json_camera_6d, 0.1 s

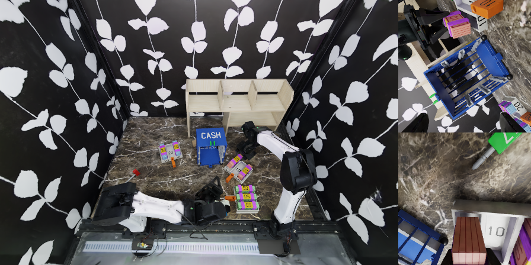R 233 141 934, -23 57 79, 64 70 -32, 31. L 59 237 756, 30 -48 82, -55 62 56, 74. Camera 883, 1 -64 -77
{"right": {"position": [0.233, 0.141, 0.934], "rotation": [0.733, -0.432, 0.526, 0.641, 0.699, -0.318], "gripper": 0.031}, "left": {"position": [0.059, 0.237, 0.756], "rotation": [0.782, 0.618, 0.080, -0.548, 0.620, 0.561], "gripper": 0.074}}

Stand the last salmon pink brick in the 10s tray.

{"right": {"position": [0.233, 0.147, 0.945], "rotation": [0.739, -0.414, 0.532, 0.636, 0.689, -0.347], "gripper": 0.016}, "left": {"position": [0.059, 0.237, 0.756], "rotation": [0.783, 0.617, 0.082, -0.548, 0.620, 0.561], "gripper": 0.074}}
